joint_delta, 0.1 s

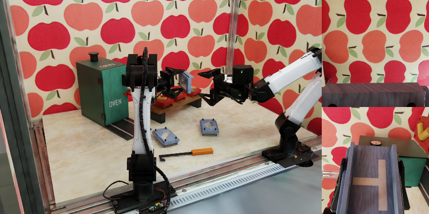R joints 59 62 26 33 36 84, 261 -63 239, 92 39 -5, 0 -14 -99, 92. L joints -26 107 58 54 59 -95, 356 -26 237, 9 -99 5, 2 5 100, 78. Camera -699 577 632, 83 -40 -40, -43 -90 0

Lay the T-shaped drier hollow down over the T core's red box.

R493496501528468495501 L494497504539492485490
